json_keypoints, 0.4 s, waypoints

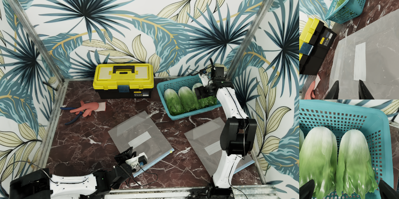R 519 -334 158, 55 2 -84, 27 -95 16, 94. L 199 70 107, 84 -37 -40, -54 -45 -71, 29. Camera -97 2 996, 56 -2 -83, -3 -100 1
{"right": {"points": [453.0, -336.3, 258.2, 503.4, -279.8, 148.9, 534.2, -388.5, 166.8]}, "left": {"points": [97.9, 114.7, 154.6, 185.6, 59.3, 89.5, 211.9, 81.5, 124.4]}}

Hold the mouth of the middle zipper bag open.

{"right": {"points": [497.3, -346.6, 234.0, 544.7, -288.4, 124.3, 576.8, -397.0, 140.2]}, "left": {"points": [32.0, 14.3, 101.4, 117.5, -39.3, 32.1, 144.1, -23.5, 69.7]}}
